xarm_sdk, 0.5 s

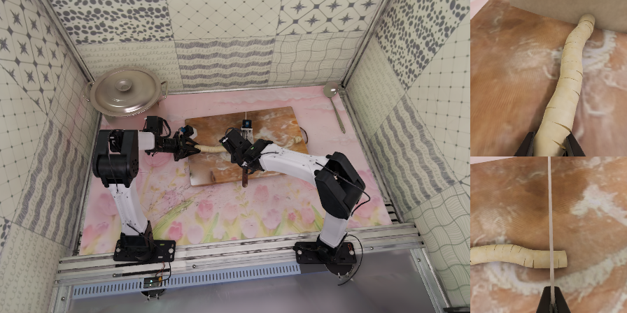R 338 -32 107, 65 -3 -76, -3 -100 1, 3. L 390 161 35, 22 -85 -48, -97 -26 0, 26. Camera -185 20 944, 51 -1 -86, 1 -100 2
right.set_servo_cartesian([338.0, -31.9, 106.8, 179.0, -40.7, -0.9])
right.set_gripper_position(29)
left.set_servo_cartesian([389.9, 161.4, 34.6, 179.5, -61.2, -74.7])
left.set_gripper_position(246)

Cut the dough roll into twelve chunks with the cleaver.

right.set_servo_cartesian([341.0, -55.2, 108.5, 179.5, -40.2, 19.0])
right.set_gripper_position(0)
left.set_servo_cartesian([389.8, 161.4, 34.5, 179.2, -61.1, -74.5])
left.set_gripper_position(239)
